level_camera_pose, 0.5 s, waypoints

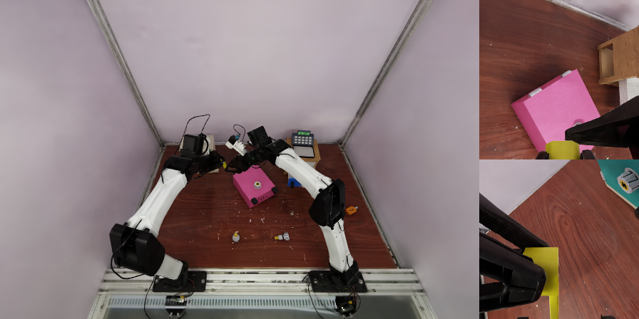R -53 645 500, -83 56 3, 37 51 78, 43. L -92 613 507, 46 64 61, 83 -55 -5, 21. Camera 873, -1 77 64, 100 2 0
R487661375417556503537551578043 L477653377546564561583445495021

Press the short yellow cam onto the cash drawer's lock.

R484660375416555505536549579043 L477653377546564561583445495000
